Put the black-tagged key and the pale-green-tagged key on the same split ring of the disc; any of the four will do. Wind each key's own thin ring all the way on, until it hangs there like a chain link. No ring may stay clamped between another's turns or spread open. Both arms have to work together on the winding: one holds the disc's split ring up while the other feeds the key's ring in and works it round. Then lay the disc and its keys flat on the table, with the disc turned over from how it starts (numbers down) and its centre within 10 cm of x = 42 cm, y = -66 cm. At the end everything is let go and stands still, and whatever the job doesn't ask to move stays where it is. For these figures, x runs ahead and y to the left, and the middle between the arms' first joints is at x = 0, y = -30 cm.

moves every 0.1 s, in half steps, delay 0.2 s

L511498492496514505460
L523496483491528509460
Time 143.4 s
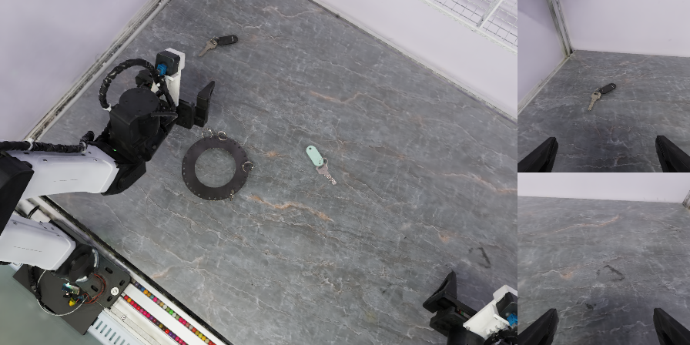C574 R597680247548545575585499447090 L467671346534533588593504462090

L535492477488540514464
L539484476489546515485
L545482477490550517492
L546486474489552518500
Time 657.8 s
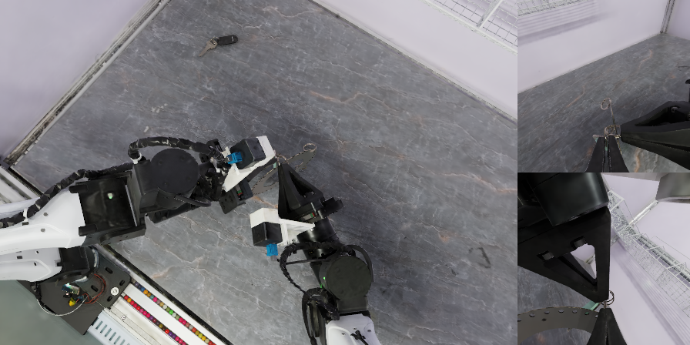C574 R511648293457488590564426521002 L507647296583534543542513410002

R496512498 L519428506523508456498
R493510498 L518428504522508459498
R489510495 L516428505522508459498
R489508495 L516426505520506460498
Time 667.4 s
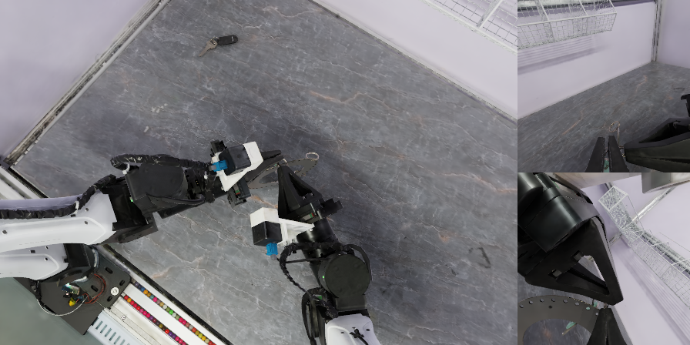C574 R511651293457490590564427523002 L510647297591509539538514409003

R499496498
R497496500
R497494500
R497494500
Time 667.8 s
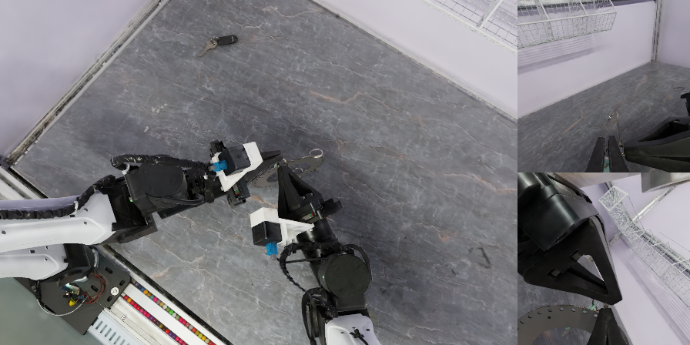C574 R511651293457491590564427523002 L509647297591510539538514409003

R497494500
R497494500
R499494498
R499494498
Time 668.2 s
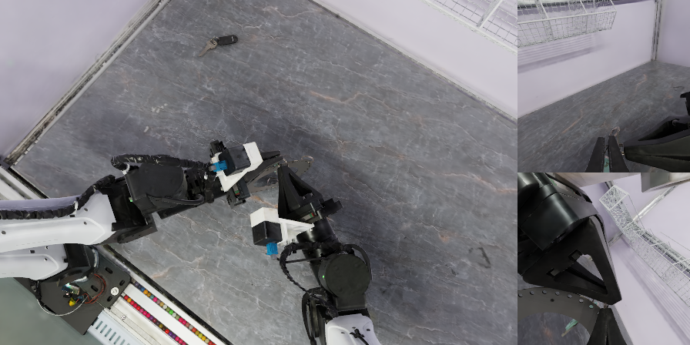C574 R511651293457491590564427523002 L509648297591510539538514409003

R499494498
R499494498
R500494500
R500496500
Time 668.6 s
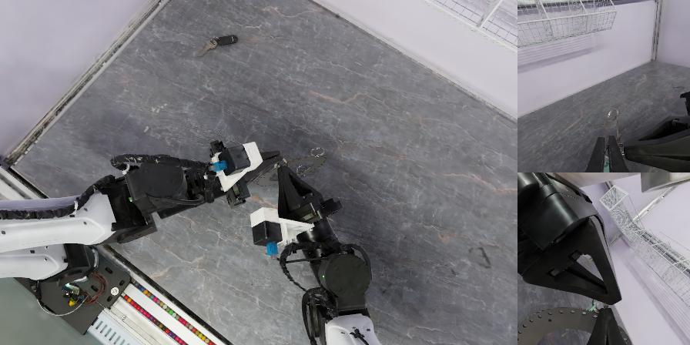C574 R511651293457491590564427523002 L509648297591510539538514408003

R500496500
R500496500
R500496500
R500496500
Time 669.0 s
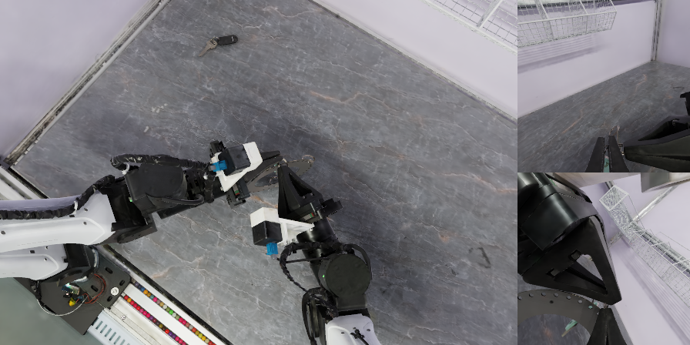C574 R511651293457491590564427523002 L509647297591510539538514408003

R500496500
R500496500
R500496500
hold
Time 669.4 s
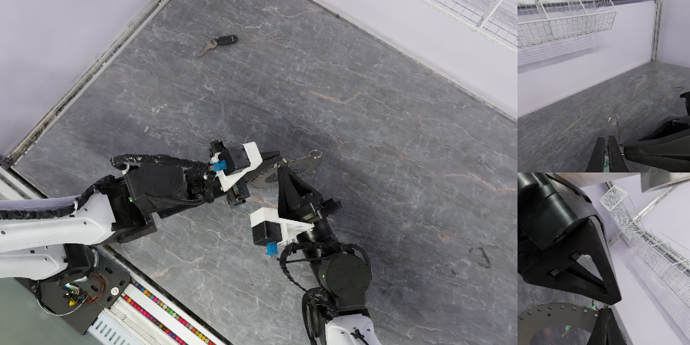C574 R511651293457491590564427523002 L509647297591510539538514408003

R500496500
hold
hold
hold
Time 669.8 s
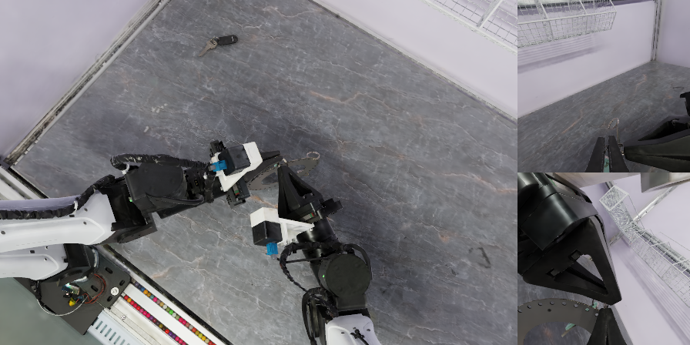C574 R511651293457491590564427523002 L509647297591510539538514408003

hold
hold
hold
hold
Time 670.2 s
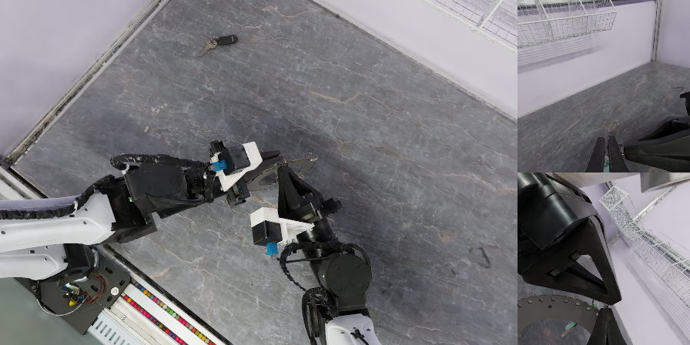C574 R511651293457491590564427523002 L509647297591510539538514408003

hold
hold
hold
hold
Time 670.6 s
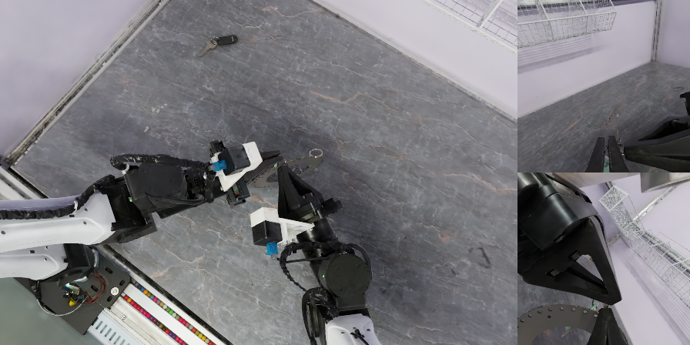C574 R511651293457491590564427523002 L509647297591510539538514408003

hold
hold
hold
hold
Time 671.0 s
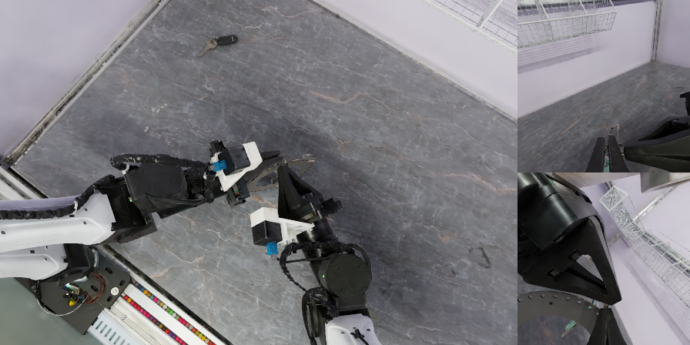C574 R511651293457491590564427523002 L509647297591510539538514408003

hold
hold
hold
hold
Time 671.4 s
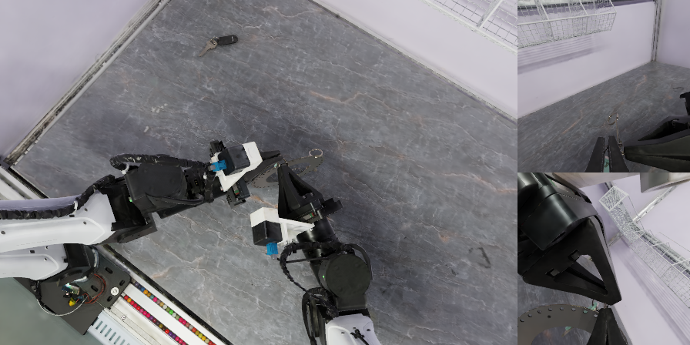C574 R511651293457491590564427523002 L509647297592510539538514408003

hold
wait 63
L492502496500500500505
L484502492500500500505
L484502492
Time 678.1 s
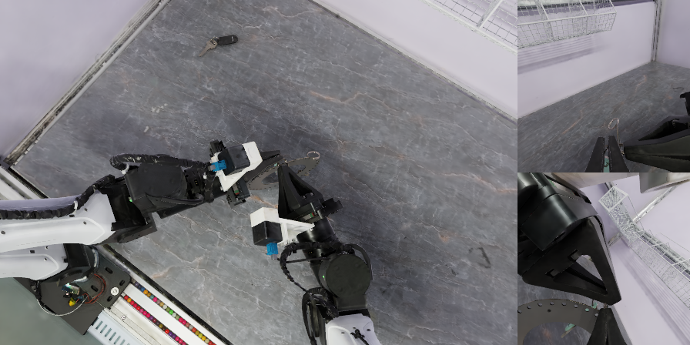C574 R511651293457491590564427523001 L509647297591510539538514408004

L479506488
L479508488
R501504502 L476508488
R501516502494502499499 L479490488
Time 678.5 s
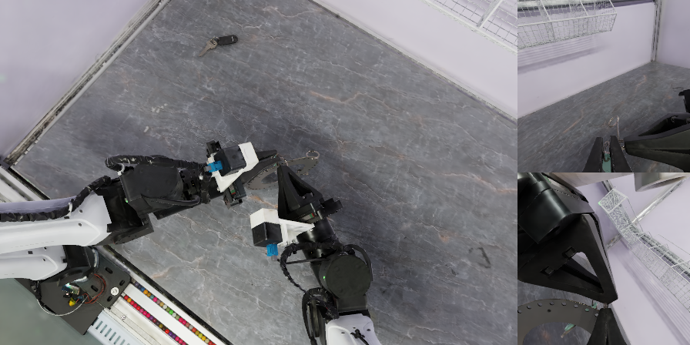C574 R510650293456490589564427523001 L508647297591509539538514409006

R501542502484502499499 L481466491506498488500
R500554503480502497499 L481456491508498484500
R502554503480502497499 L485456493509498481500
R502552503482502499499 L490458497507498482500
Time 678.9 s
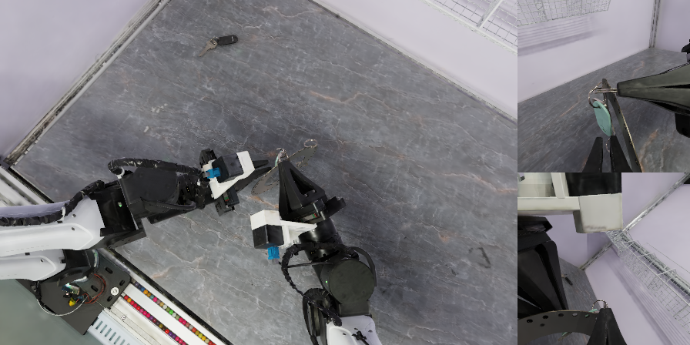C574 R510644293457482588565426517001 L504654295591519538536514408006

R504544502484502499499 L496456501507496482500
R503536500489502498499 L498450501509496481500
R503528500492502499499 L498450501509496481500
R501518502 L497450502509496481500
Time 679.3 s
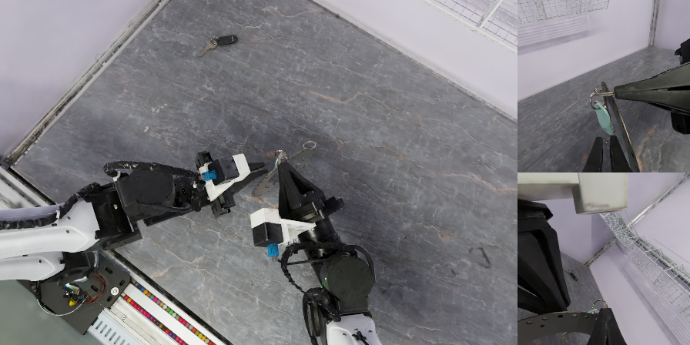C574 R511647293457487589564426521001 L503655294591519538536514408006

R500506500 L498452504509498481500
L498460504508498484500
L500472503506498488500
R500496500 L498484504502498493500
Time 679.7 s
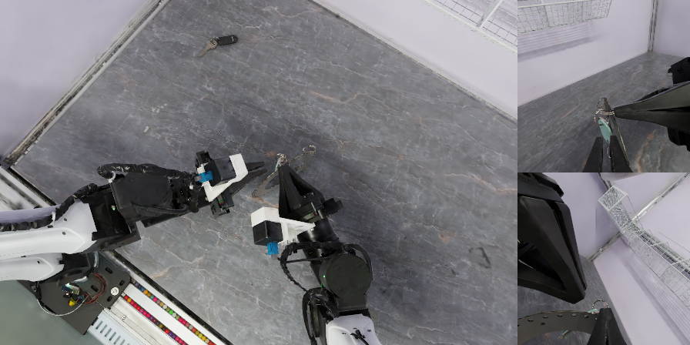C574 R511651293457491590564427523001 L503651294591515538536514408006

R499496498 L500490503
R499496498
R499496498
R500496500
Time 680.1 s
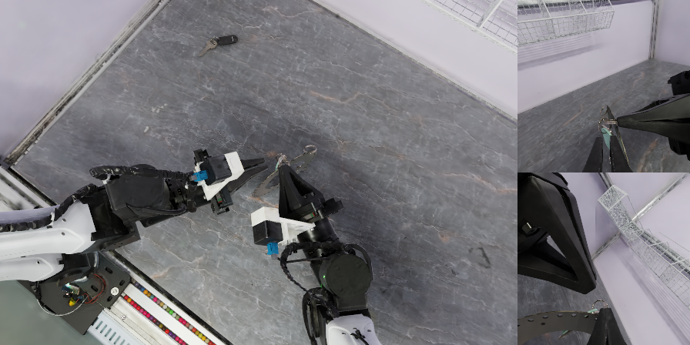C574 R511651293458491590564427523001 L503648294592510539537514408006

R500496500
R500496500
R500496500
R500496500 L498502504491510501500
R500496500 L498502507483520500500
L497504510473530500500
L504504502468538501500
L510502493467544499500
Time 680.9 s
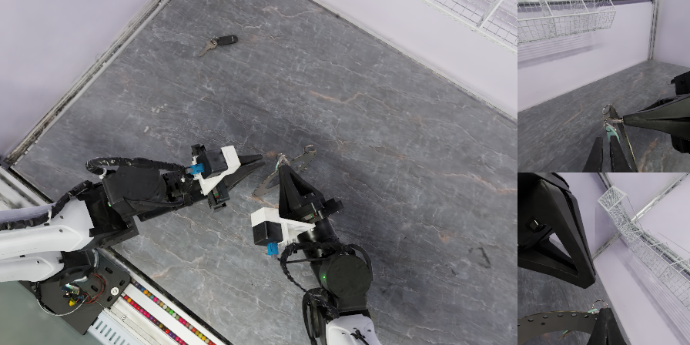C574 R511650293458490590564427522001 L502648296592511537536510407006

L513504488466548500500
L512512486464548502500
L512510486464548502500
L512508486464548502500
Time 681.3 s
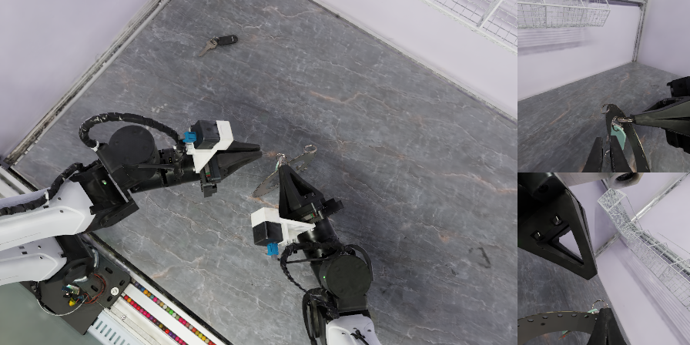C574 R511650293458490590564427522001 L501648299596513524524498403006

L512506486463548500500
L512506486463548500500
L511508487463546500500
L511504487464546499500
